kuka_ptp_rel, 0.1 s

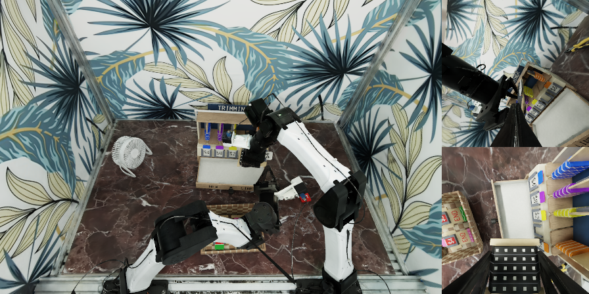R joints 30 119 123 -76 -7 -48, 388 -51 196, 19 28 -94, 97 -20 14, 66. L joints -71 123 70 75 -64 86, 311 -111 227, 99 -9 13, 8 -43 -90, 0. Camera -115 58 879, 62 -2 -78, -1 -100 2

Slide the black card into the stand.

R: PTP_REL {A1 -0.04, A2 0.17, A3 0.21, A4 -0.17, A5 -0.01, A6 0.02}
R: GRIP(55.0)
L: PTP_REL {A1 0.15, A2 -0.08, A3 -0.04, A4 -0.10, A5 -0.01, A6 0.01}
L: GRIP(24.0)
